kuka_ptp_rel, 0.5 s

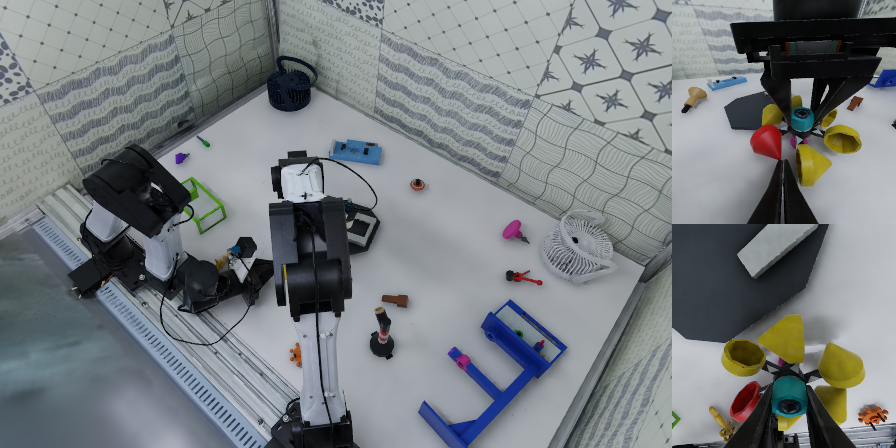R joints 48 115 87 -62 3 63, 257 -27 59, 2 -3 -100, -26 -97 2, 29. L joints -80 124 22 83 -61 -15, 202 15 40, 94 -28 -20, -29 -96 0, 0. Camera -112 -423 856, 46 40 -79, 66 -75 0

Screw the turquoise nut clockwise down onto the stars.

R: PTP_REL {A1 0.07, A2 0.17, A3 0.04, A4 -0.03, A5 0.18, A6 24.20}
R: GRIP(24.2)
